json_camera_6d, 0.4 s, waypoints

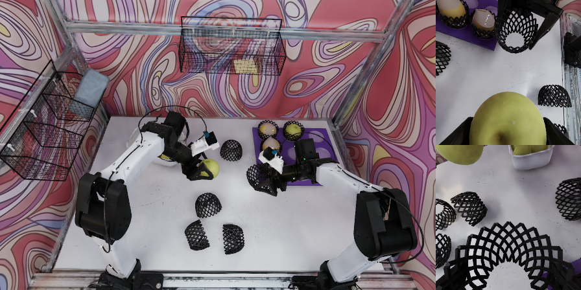R 154 118 875, -82 21 54, 32 -61 73, 89. L -35 79 819, 71 47 52, 21 57 -80, 72. Camera 886, 3 -62 -78
{"right": {"position": [0.154, 0.118, 0.875], "rotation": [-0.483, -0.762, -0.431, 0.316, -0.611, 0.726], "gripper": 0.089}, "left": {"position": [-0.035, 0.079, 0.819], "rotation": [0.669, -0.677, -0.307, 0.210, 0.568, -0.796], "gripper": 0.072}}

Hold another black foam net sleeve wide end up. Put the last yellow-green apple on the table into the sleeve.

{"right": {"position": [0.149, 0.080, 0.882], "rotation": [-0.331, -0.698, -0.634, 0.248, -0.713, 0.655], "gripper": 0.078}, "left": {"position": [0.026, 0.022, 0.817], "rotation": [0.496, -0.599, -0.629, -0.046, 0.705, -0.708], "gripper": 0.069}}
